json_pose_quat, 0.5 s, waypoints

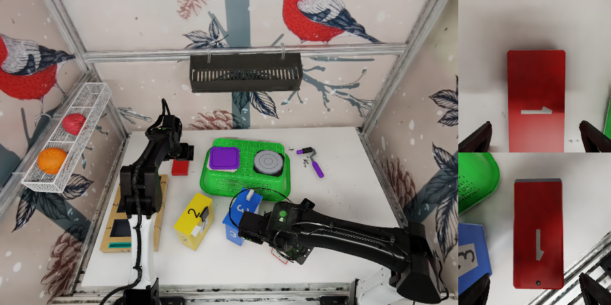R 164 -105 167, 36 -26 -90, -65 -76 -4, 90. L 558 278 49, 36 0 -93, -1 -100 0, 90. Camera -109 48 894, 63 2 -78, 0 -100 -3
{"right": {"position": [0.164, -0.105, 0.167], "rotation": [0.061, 0.912, -0.340, 0.220], "gripper": 0.090}, "left": {"position": [0.558, 0.278, 0.049], "rotation": [0.001, 0.983, -0.004, 0.182], "gripper": 0.090}}

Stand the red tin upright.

{"right": {"position": [0.166, -0.112, 0.161], "rotation": [0.085, 0.906, -0.338, 0.239]}, "left": {"position": [0.557, 0.278, 0.049]}}
